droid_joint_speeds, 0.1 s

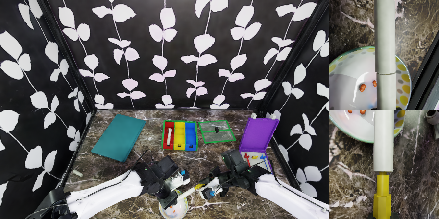R joints 27 73 38 -27 -34 -93, 207 -96 99, 10 68 -73, 76 42 49, 14. L joints -52 82 55 -45 21 2, 137 35 110, -11 -44 -89, -81 -48 34, 16. Camera -60 57 836, 70 2 -72, 2 -100 -1

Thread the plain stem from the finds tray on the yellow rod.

[-0.01, 0.00, 0.00, 0.00, 0.01, -0.01, 1.00, -0.01, 0.01, 0.00, 0.02, -0.01, -0.01, 0.87]
